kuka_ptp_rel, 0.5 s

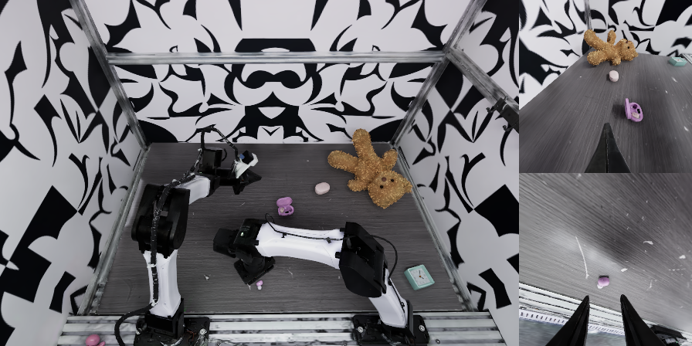R joints 70 124 102 -71 2 36, 144 70 64, -1 -8 -100, 55 -83 6, 40. L joints -12 117 75 4 56 33, 454 66 131, 25 -90 -36, -96 -27 2, 0. Camera -115 73 879, 62 -1 -78, -1 -100 1

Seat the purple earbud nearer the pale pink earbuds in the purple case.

R: PTP_REL {A1 0.05, A2 -0.01, A3 -0.04, A4 0.00, A5 -0.02, A6 0.16}
R: GRIP(39.9)
L: PTP_REL {A1 -0.01, A2 0.14, A3 0.05, A4 0.05, A5 0.08, A6 -0.01}
